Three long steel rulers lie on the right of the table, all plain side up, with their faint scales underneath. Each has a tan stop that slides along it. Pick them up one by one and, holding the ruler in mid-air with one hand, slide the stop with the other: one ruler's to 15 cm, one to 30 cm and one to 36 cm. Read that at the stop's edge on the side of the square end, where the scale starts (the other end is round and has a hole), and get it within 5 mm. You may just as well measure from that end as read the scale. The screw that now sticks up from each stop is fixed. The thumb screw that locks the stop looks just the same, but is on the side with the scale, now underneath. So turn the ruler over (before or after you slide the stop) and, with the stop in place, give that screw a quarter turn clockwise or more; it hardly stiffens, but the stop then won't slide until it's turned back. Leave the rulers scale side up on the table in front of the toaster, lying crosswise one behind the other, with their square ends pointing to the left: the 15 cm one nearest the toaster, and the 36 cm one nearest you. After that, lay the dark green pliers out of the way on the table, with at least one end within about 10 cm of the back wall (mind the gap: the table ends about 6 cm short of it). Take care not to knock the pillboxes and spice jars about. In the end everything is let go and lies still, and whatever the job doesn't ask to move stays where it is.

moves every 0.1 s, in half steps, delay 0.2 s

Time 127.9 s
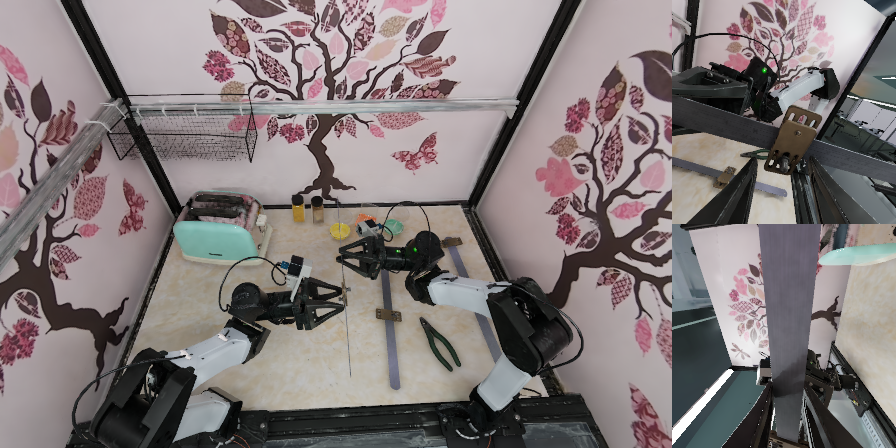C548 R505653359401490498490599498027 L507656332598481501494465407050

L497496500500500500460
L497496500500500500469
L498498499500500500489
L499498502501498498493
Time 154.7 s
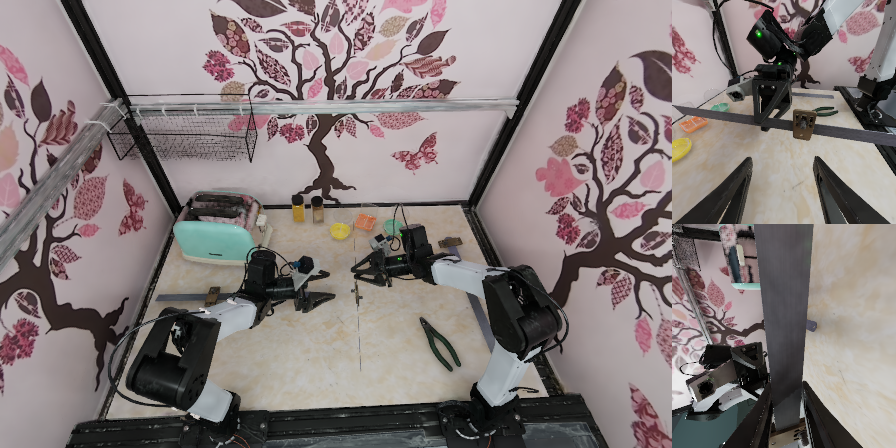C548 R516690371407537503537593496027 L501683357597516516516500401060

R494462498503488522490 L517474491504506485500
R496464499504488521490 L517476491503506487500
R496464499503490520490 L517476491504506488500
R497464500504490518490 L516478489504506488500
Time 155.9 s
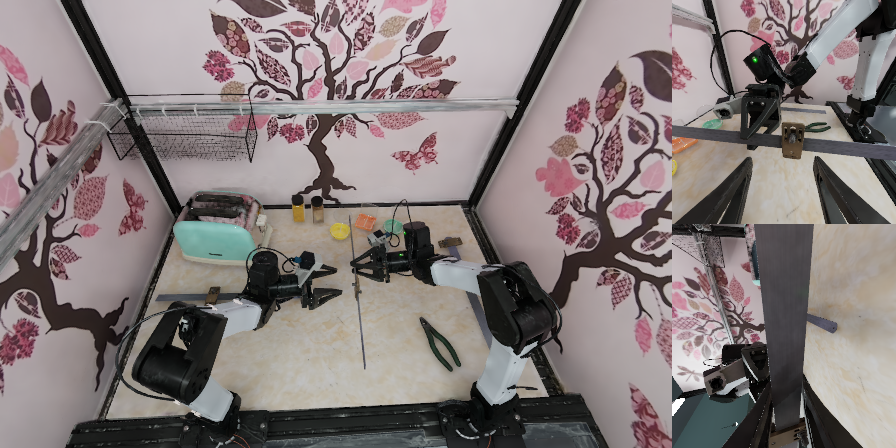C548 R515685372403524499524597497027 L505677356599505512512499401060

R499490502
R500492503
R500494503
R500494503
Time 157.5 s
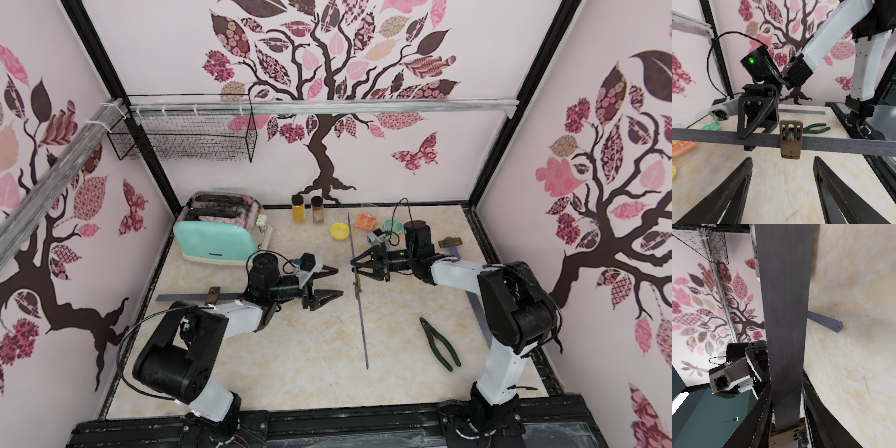C548 R515684372402522497522598498027 L506677355599504511511500401060

L536470505501516496500
L532476501501512496500
L528486499500510497500
L527486501500508497500
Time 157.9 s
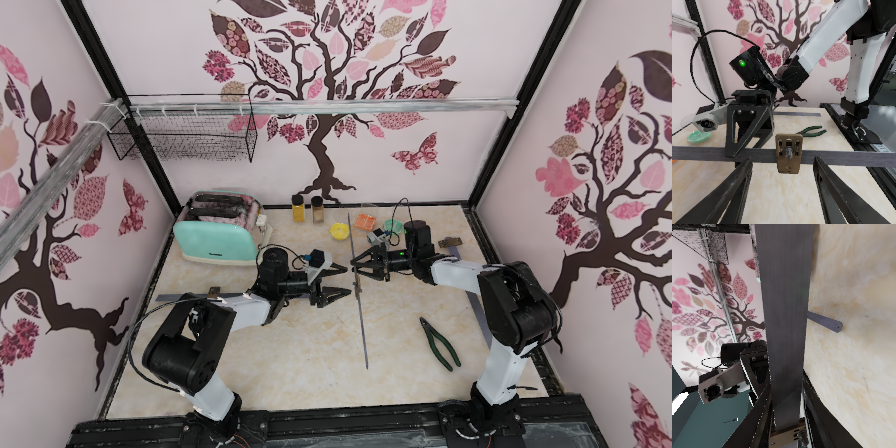C548 R515684372402522497522598498027 L512675356600504504504499400060

L520484503502506497500
L515484504
L515486504
L518488503505500496500
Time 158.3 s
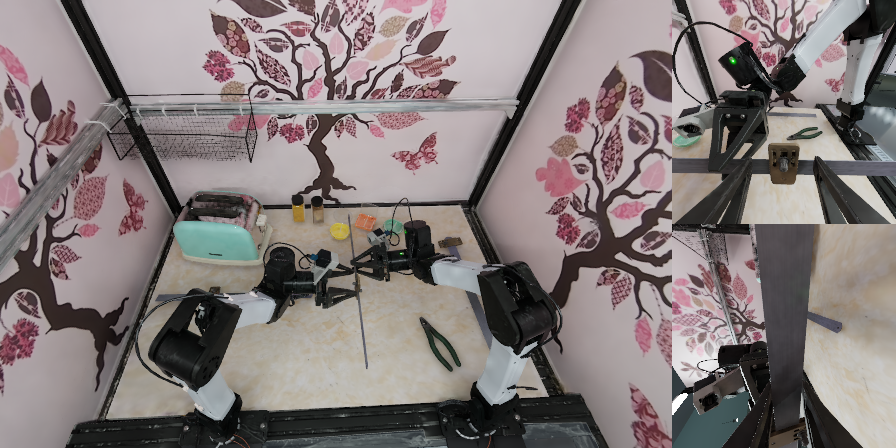C548 R515684372403522498522598498027 L516676355600504501501497400060

L515486507505500496500
L512486507507500498500
L510486507507498498500
L510486507508500496500
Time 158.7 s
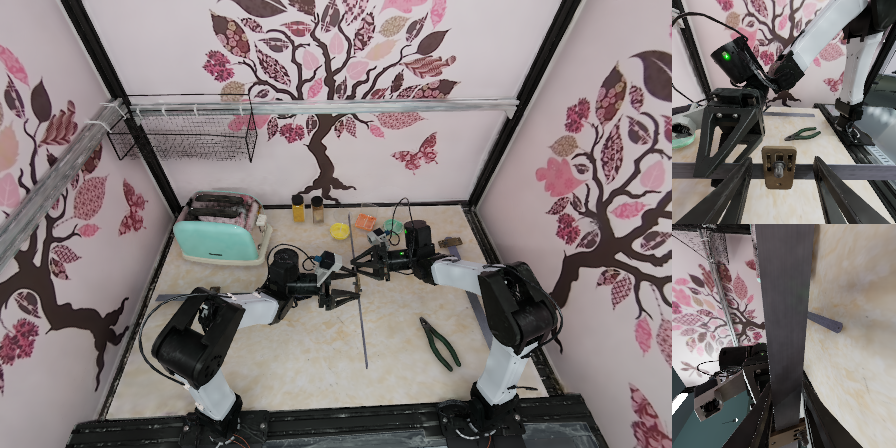C548 R515683372402522498522598499027 L517677354600504500500496400060

L508486506508500496500
L508484506508500496500
L508484503505500496500
L508486503505500496500
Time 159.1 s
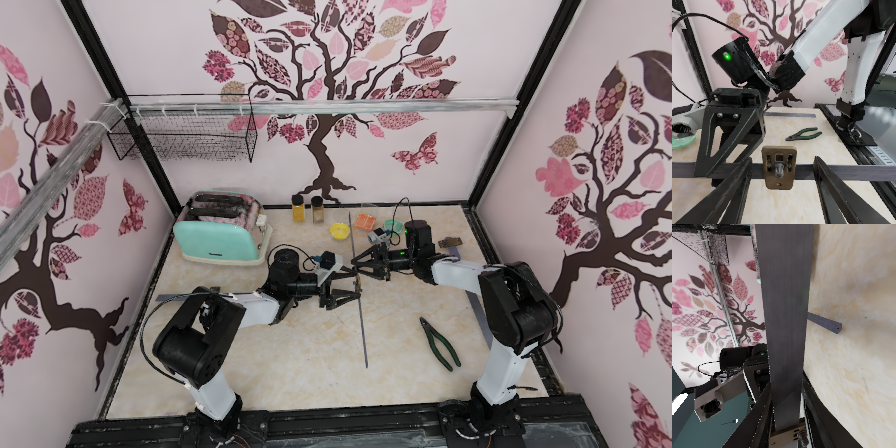C548 R515683373402522498522598499027 L518677354600504501501497400060

L508486503505502496500
L506486502505502496500
L506486502
L503488502
L503488502
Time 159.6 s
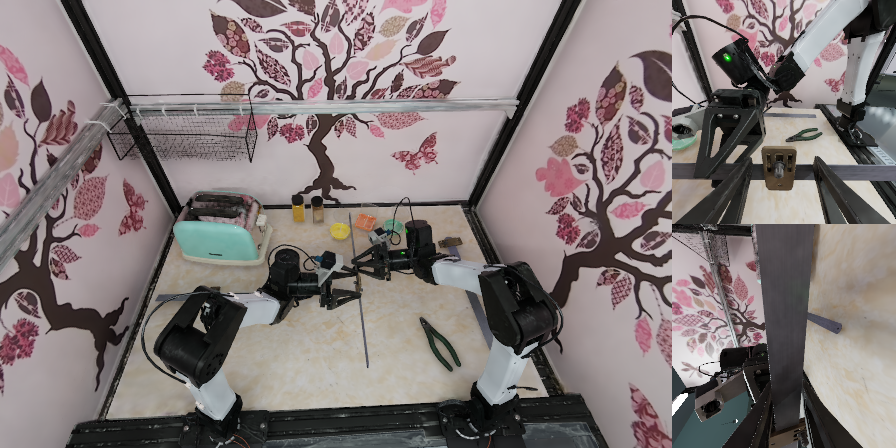C548 R516683373402522498522598499027 L518677354600503500501497400060

L502492501
hold
L493508502
L493508502
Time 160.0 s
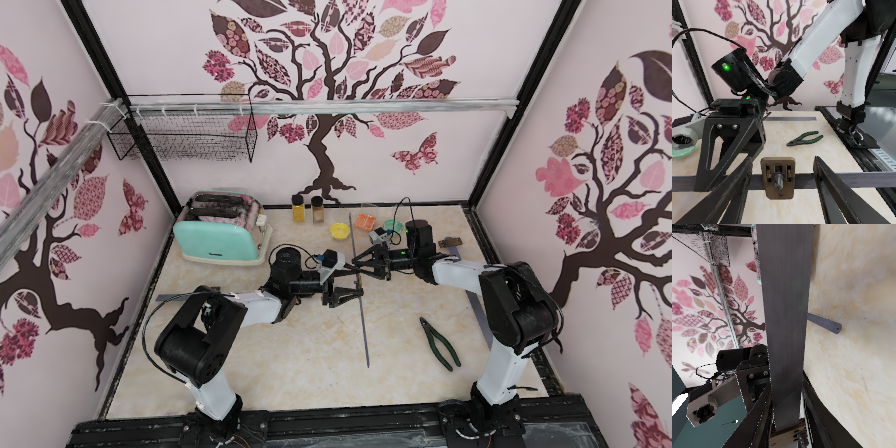C548 R516683373402522499522598499027 L520674354600501500500500400060

L496508499
L496508499
L496508499
L496508499
L496508499
L496508499
L497508498
L498506499
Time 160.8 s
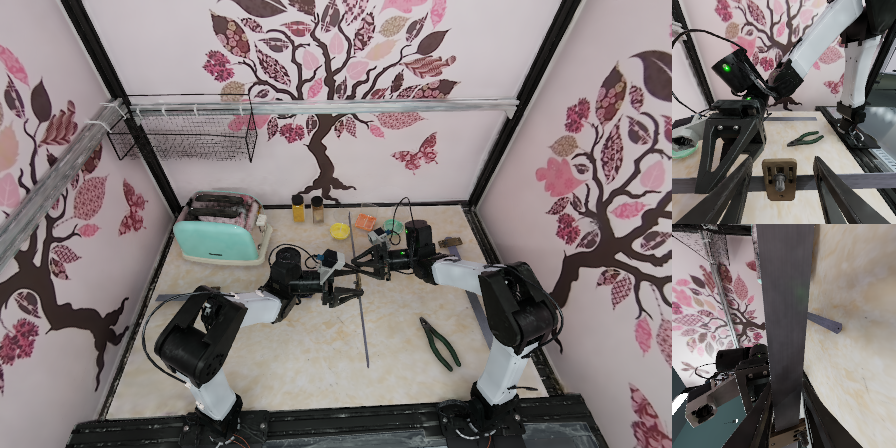C548 R516683373402522498522598499027 L519674354600502500500500400060

hold
hold
L500500500500500500462
L500500500500500500462
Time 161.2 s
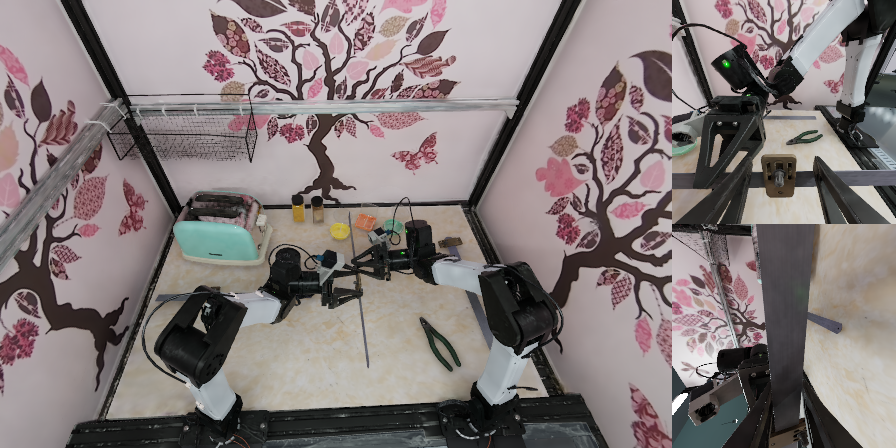C548 R516683373402522498522598499027 L519675354600502500500499400060

L500500500500500500480
L501500498500500500491
L501500498500500500491
L501500498500500500491
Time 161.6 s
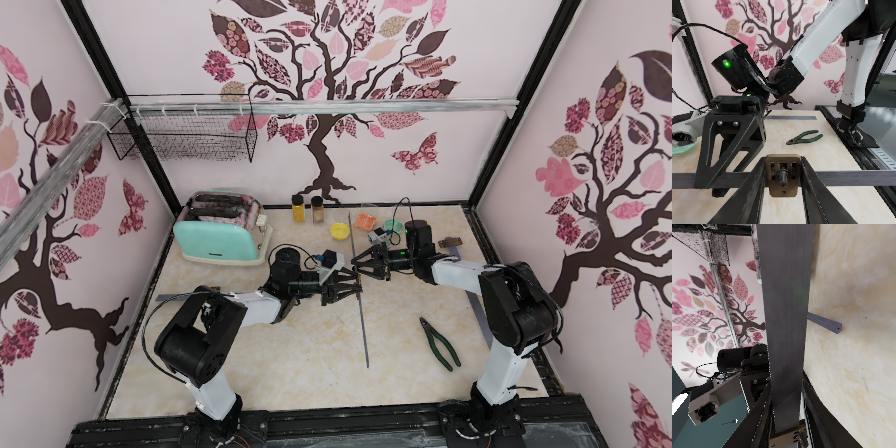C548 R516683373402522498522598499027 L519675354600502500500499400031

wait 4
L500500493
L503500487
L501500473
L501498463
R503500502 L502498464
R503500502 L504498465
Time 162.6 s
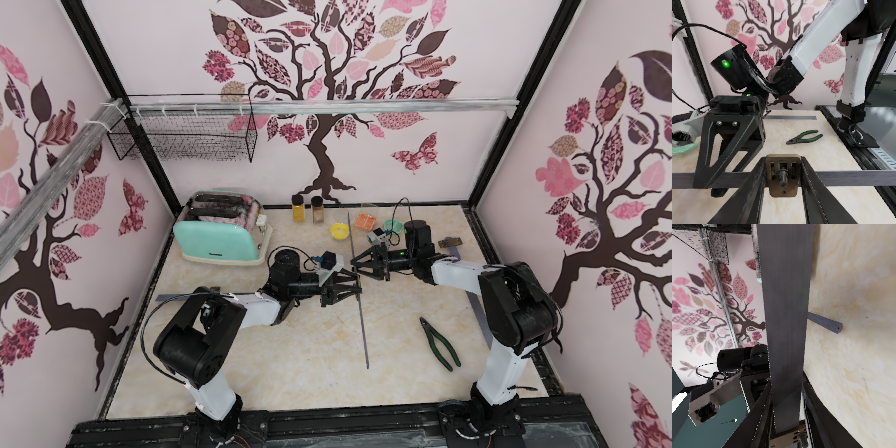C548 R515683372403522497522598500027 L518676352600502501501499400031

R503500502 L505498471
R503500502 L505498471
R503500502 L503498472
R503500502 L504498475
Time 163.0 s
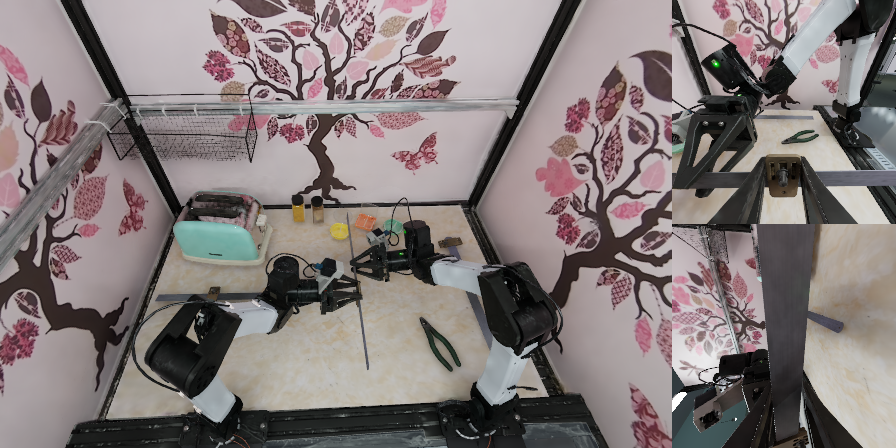C548 R515683372403522497522598500027 L519675349600502501501499400031

L504498475
R503500502 L504498475
L503498480
L502498484
